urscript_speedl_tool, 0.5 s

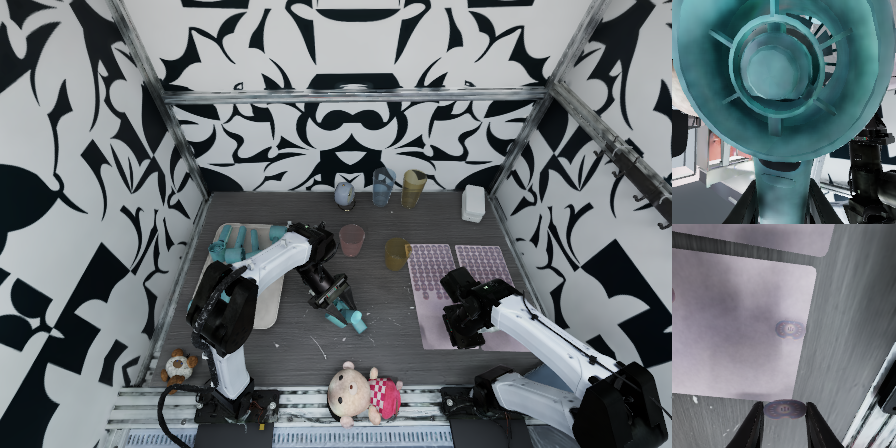R 314 816 270, 1 100 3, 15 2 -99, 27. L 32 722 290, 63 54 -57, 69 -5 72, 31. Camera 887, 0 78 62, 100 0 0

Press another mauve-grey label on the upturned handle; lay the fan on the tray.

speedl(in_tool([-0.063, -0.020, -0.052, 0.17, 0.09, -0.69]), a=5) # right
rq_move(196) # right
speedl(in_tool([0.000, 0.000, 0.000, 0.00, 0.00, 0.00]), a=5) # left
rq_move(204) # left
